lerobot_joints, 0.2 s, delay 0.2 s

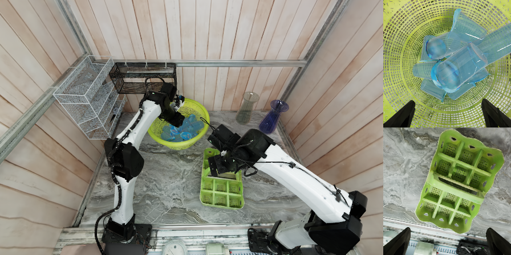R joints 49 91 96 -83 9 32, 222 -86 232, 24 6 -97, 28 -96 1, 94. L joints -17 125 131 -71 2 13, 486 151 197, 37 -15 -91, -49 -87 -6, 83. Camera -51 28 799, 63 4 -77, 6 -100 0
{"right_j1.pos": 49.4, "right_j2.pos": 90.7, "right_j3.pos": 95.6, "right_j4.pos": -82.9, "right_j5.pos": 8.7, "right_j6.pos": 31.9, "right_grip.pos": 100, "left_j1.pos": -16.7, "left_j2.pos": 125.3, "left_j3.pos": 130.6, "left_j4.pos": -71.3, "left_j5.pos": 2.2, "left_j6.pos": 12.8, "left_grip.pos": 89}

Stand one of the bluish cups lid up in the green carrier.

{"right_j1.pos": 49.4, "right_j2.pos": 90.7, "right_j3.pos": 95.6, "right_j4.pos": -82.9, "right_j5.pos": 8.7, "right_j6.pos": 31.9, "right_grip.pos": 100, "left_j1.pos": -16.3, "left_j2.pos": 131.3, "left_j3.pos": 140.3, "left_j4.pos": -74.8, "left_j5.pos": 9.5, "left_j6.pos": 35.7, "left_grip.pos": 76}
